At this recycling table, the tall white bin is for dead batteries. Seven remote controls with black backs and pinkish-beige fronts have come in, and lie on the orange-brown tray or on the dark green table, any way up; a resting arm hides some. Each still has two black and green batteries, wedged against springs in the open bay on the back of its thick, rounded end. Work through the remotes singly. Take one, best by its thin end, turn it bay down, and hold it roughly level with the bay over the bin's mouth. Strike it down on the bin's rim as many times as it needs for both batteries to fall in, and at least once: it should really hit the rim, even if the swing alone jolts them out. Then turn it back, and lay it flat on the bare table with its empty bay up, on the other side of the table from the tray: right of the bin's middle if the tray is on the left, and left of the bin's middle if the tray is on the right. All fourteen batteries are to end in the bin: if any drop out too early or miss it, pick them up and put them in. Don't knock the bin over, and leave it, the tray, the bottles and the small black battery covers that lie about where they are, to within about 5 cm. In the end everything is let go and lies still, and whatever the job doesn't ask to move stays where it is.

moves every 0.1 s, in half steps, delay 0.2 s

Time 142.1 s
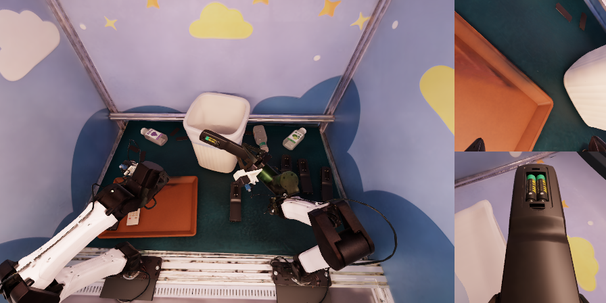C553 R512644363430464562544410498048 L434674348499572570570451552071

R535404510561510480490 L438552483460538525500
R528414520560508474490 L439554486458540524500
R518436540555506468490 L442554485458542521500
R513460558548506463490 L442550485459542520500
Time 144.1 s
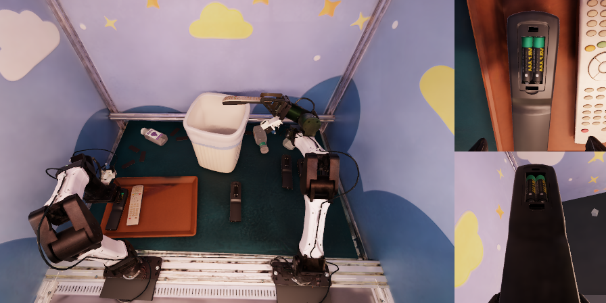C553 R533623406410464525487468406048 L381702341499600507600501500067

R516512546510512500490 L502498504497500493500
R516512543508512503490 L502498504497500493500
R515512545508512503490 L503498502499498494500
R516516546505512503490 L506500499
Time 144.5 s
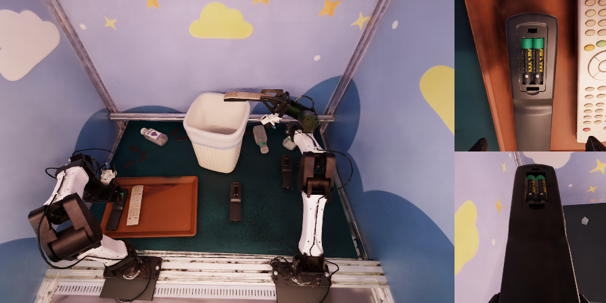C553 R533624410410464523482481403048 L380701342500600506600500497067

R515514548504512505490 L504500498
R516510546505512506490
R515508545505512506490
R515506540501512508490
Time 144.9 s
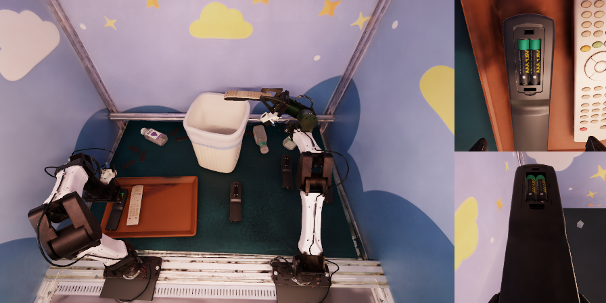C553 R534626413410464523480488403048 L381701342502600506600498498067

R516504536499510509490
R518500530496510509490
R516500529495510511490
R516500529493508510490
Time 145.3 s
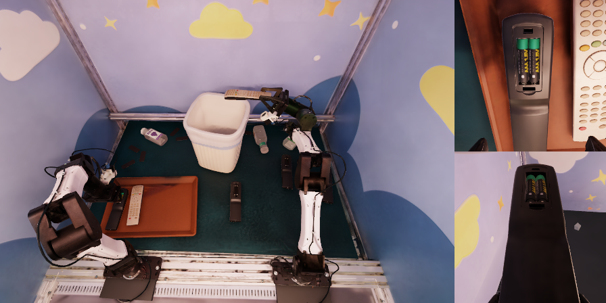C553 R534627415410464523478492403048 L381701342502600506600498498067

R516500529493508510490
R514500525493506510490
R512502518495506507490
R509500509
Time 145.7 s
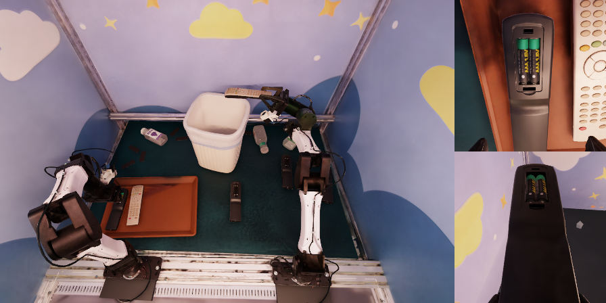C553 R534627417411462525477491403048 L381701342502600506600498498067

R506498502
hold
hold
R498500496
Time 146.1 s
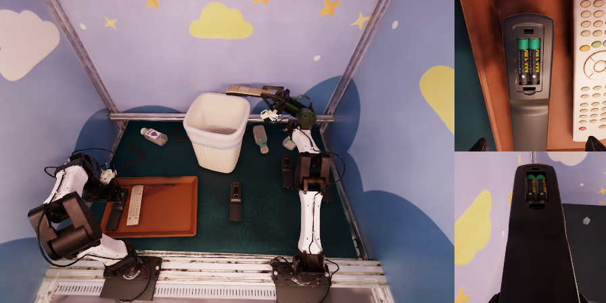C553 R536627419412460528475489404048 L381701342502600506600498498067

R498500496
R498500496
R497500498
R497500498
R497498498
R497498498
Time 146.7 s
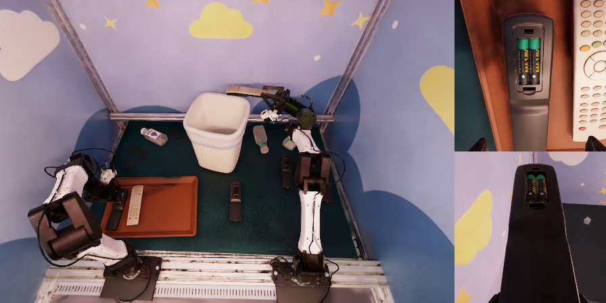C553 R536627419413460528475488404048 L381701342502600506600498498067

R498498496
R498498496
R498498496
R498494496
R499494494
R499494494
R498494496
R498494496
R498494496
R490516503502496497490
R480540510505494493490
R472568512500486480490
R467604516492480467490
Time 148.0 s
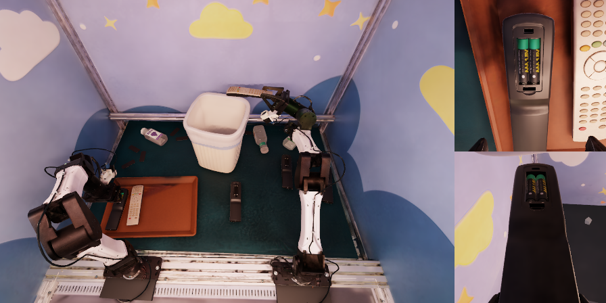C553 R536627419412461528475489404048 L381701342502600506600498498067

R463630520490490486490
R463636520491502509490
R483564513492498501490
R506472502496490485490
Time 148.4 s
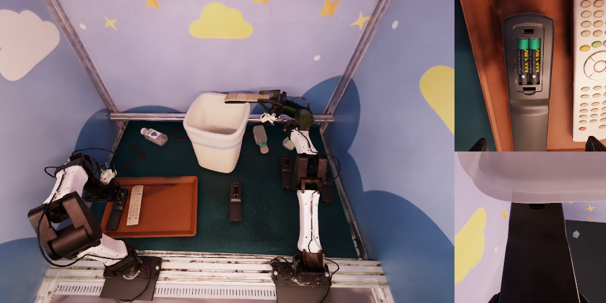C553 R533637420408468523479492403048 L381701342502600506600498498067

R520432500497494490490
R532428503495506514490
R532462518486516534490
R528456520491520547490
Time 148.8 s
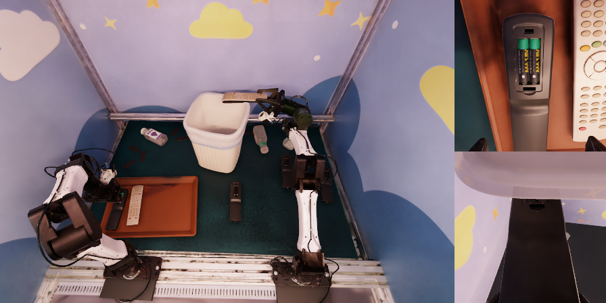C553 R532631418407468519480500402048 L381701342502600506600498498067

R510478510497510525490
R491498499503498500490
R475530494500486476490
R468562497497478463490
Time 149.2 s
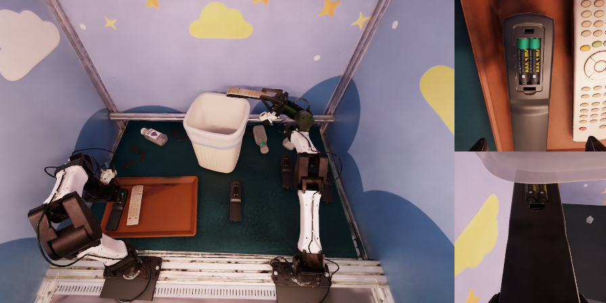C553 R536631422413460529474487404048 L381701342502600506600498498067

R465596507494488484490
R465634522491502509490
R485584521483498500490
R505484506492490484490
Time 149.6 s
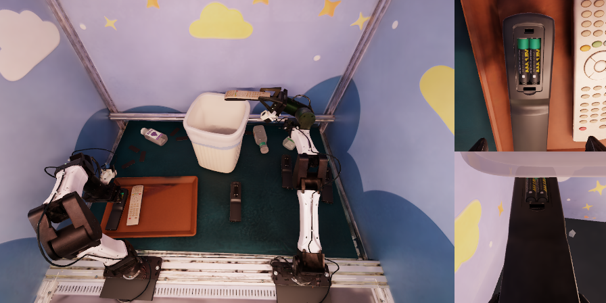C553 R533633419408467522478495403048 L381701342502600506600498498067

R522420496500496493490
R533420502497508515490
R532468518487516535490
R524472522491520547490
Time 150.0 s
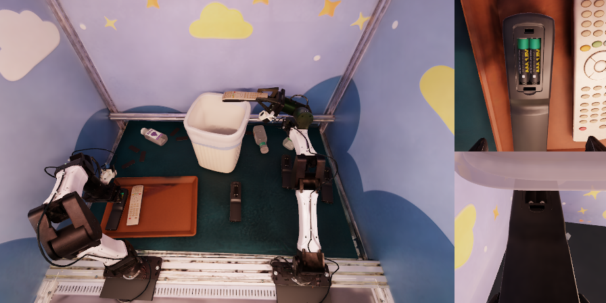C553 R532629418407468519480500402048 L381701342502600506600498498067

R516466512500516537490
R508456499509512526490
R503450490513506517490
R499458487510504510490
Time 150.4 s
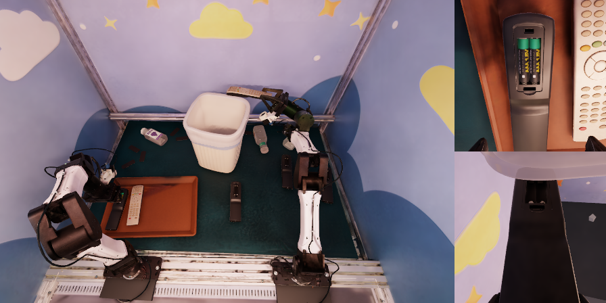C553 R536631422415458530473486405048 L381701342502600506600498498067

R500468490509502509490
R497472490507502507490
R497476490507502505490
R496480492
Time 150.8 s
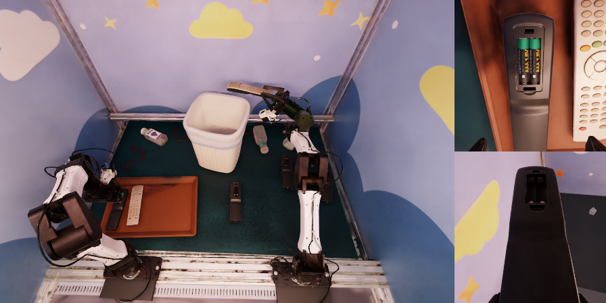C553 R537628422417453531471488405048 L381701342502600506600498498067

R499490494
hold
R501510506
R501514508
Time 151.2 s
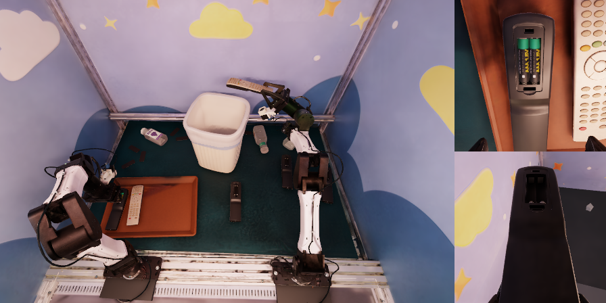C553 R536623420418451529471491405048 L381701342502600506600498498067

R501512508
R501512506
R501512506
R501512506
R499506504
R500506503
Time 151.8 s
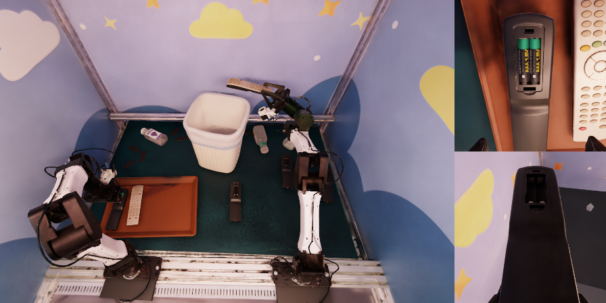C553 R536624420418451530471491405048 L381701342502600506600498498067

R500506503
R500504503
R500504503
R500504503
R502504501
R502504501
hold
R506506502492498504490
R512508501484498508490
R523514499471498516490
R532512493461500527490
R541486477464502533490
R546458464470504538490
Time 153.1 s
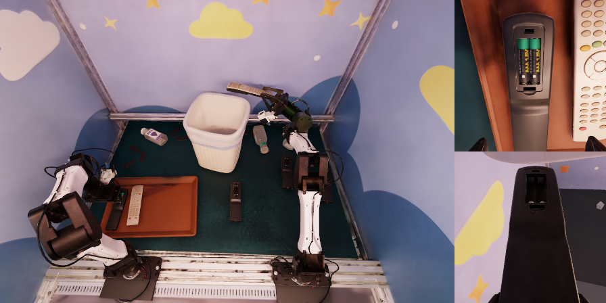C553 R537631423419453536472477407048 L381701342502600506600498498067

R546446457474504540490
R544454455473506542490
R543468457471506543490
R543476457470506545490
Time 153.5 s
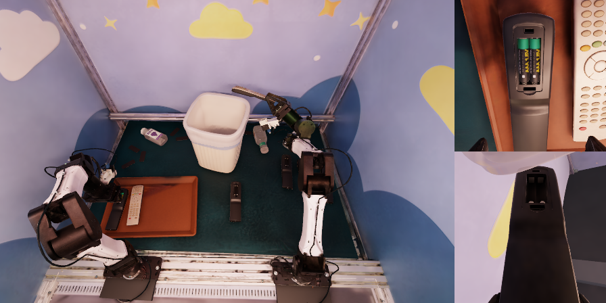C553 R542633420428450549475453415048 L381701342502600506600498498067

R543480457470506545490
R544480455472506546490
R542480451475508546490
R540482450475508549490
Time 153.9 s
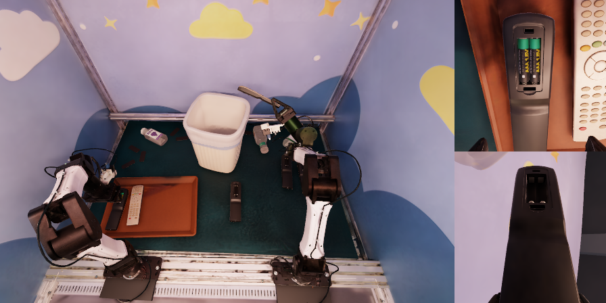C553 R547636416440449562483432429048 L381701342502600506600498498067

R540488447475508549490
R537492448475508549490
R534500448475508549490
R532504449474508550490
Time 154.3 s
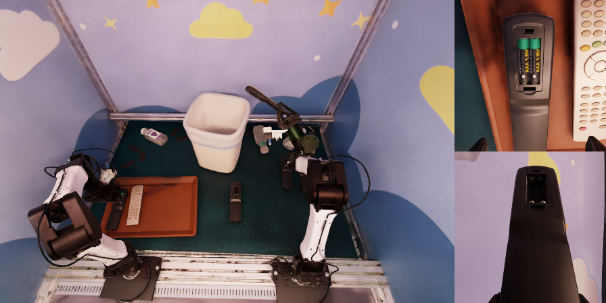C553 R553638411455451574495418443048 L381701342502600506600498498067

R526510447476508551490
R521514446476508551490
R517518446476508551490
R515522444476508551490
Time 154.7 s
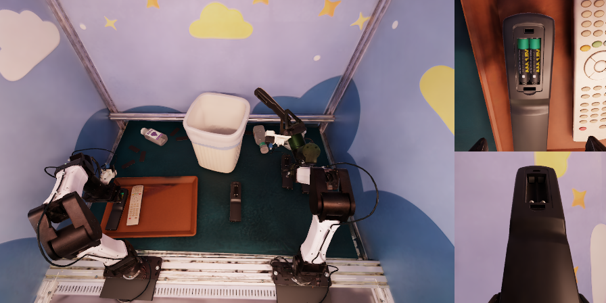C553 R558643404471456585510410457048 L381701342502600506600498498067

R512526445477508553490
R511532444478508551490
R507538446477508553490
R505542445477508553490
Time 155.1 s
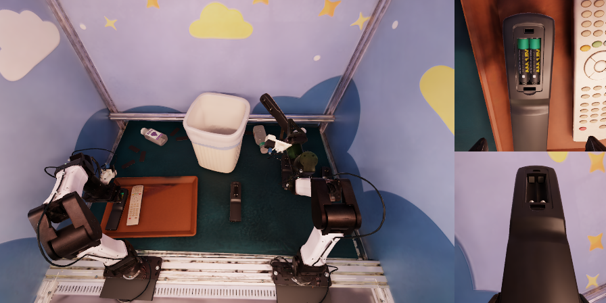C553 R560650397486466593528408471048 L381701342502600506600498498067

R501542447477508553490
R500544446477508553490
R496548448477508553490
R493554448476506554490
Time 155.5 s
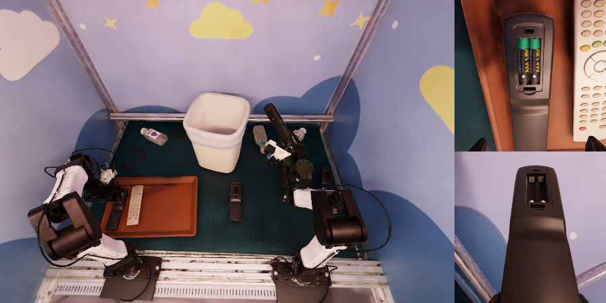C553 R561659390499481598546413483048 L381701342502600506600498498067

R489558450478506555490
R487560453478506555490
R484558454479506556490
R483558456478504558490
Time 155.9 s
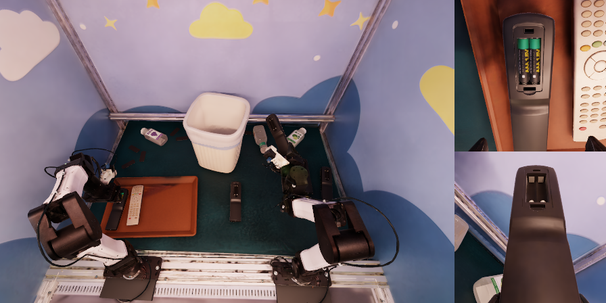C553 R560669383507497600563423494048 L381701342502600506600498498067

R483556456480504559490
R480556459480504559490
R477558459480506559490
R476560458480506559490
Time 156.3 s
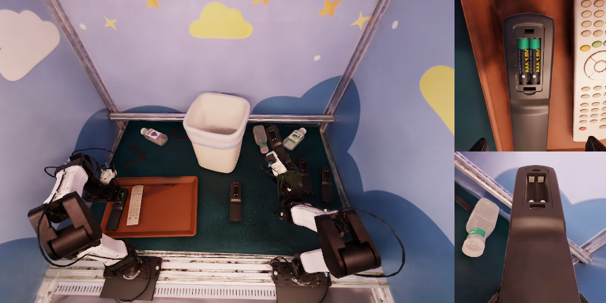C553 R558680377510514598579439501048 L381701342502600506600498498067

R476562458479508561490
R477564457479510561490
R476566458480512559490
R476570458480514559490
